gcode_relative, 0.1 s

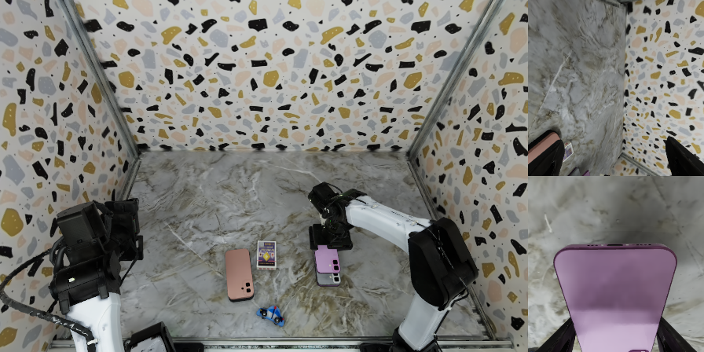R 283 -141 67, 3 1 -100, 1 -100 -1, 71. L 234 354 294, 82 1 -57, 57 1 82, 88. Camera -138 62 889, 65 -1 -76, 0 -100 1

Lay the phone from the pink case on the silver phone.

T1 G91 G1 X-0.2 Y-0.1 Z-2.5 A0.1 B-0.1 C0.0 S52.8
T2 G91 G1 X-0.4 Y0.2 Z0.0 A0.0 B0.0 C0.0 S88.9
